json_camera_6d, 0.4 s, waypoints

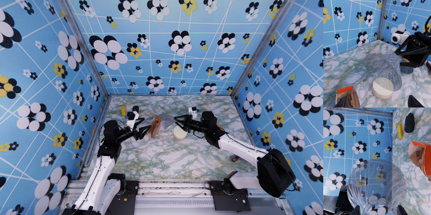R 88 76 775, -88 -21 43, 23 61 76, 37. L -86 85 712, 80 -38 46, 60 52 -61, 66. Camera 895, 0 -62 -78
{"right": {"position": [0.088, 0.076, 0.775], "rotation": [0.424, -0.765, 0.485, 0.226, 0.608, 0.761], "gripper": 0.037}, "left": {"position": [-0.086, 0.085, 0.712], "rotation": [0.010, -0.762, -0.648, 0.599, 0.523, -0.606], "gripper": 0.066}}

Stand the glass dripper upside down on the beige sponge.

{"right": {"position": [0.105, 0.082, 0.800], "rotation": [0.310, -0.877, 0.367, 0.579, 0.480, 0.659], "gripper": 0.016}, "left": {"position": [-0.143, 0.108, 0.738], "rotation": [0.147, -0.855, -0.497, 0.726, 0.435, -0.533], "gripper": 0.092}}
